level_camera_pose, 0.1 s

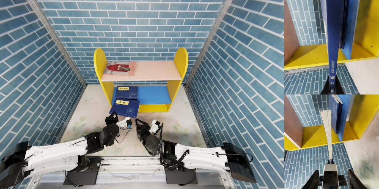R -24 571 246, -54 15 83, 0 98 -18, 48. L -175 575 314, -4 18 98, -3 98 -18, 5. Camera 801, 1 77 64, 100 -1 0
R494643311446515583500598482048 L456644328496518598497598482005

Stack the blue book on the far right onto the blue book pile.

R494643311446515583500598482049 L456644329496518598495598481000
